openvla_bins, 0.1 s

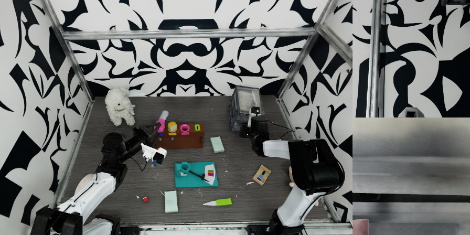R 355 39 998, 10 -31 95, 99 9 -7, 45. L -70 44 766, 75 -51 43, -4 61 79, 40. Camera 889, 0 -63 -78

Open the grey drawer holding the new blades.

128 128 128 128 128 128 130 128 128 128 128 128 128 0
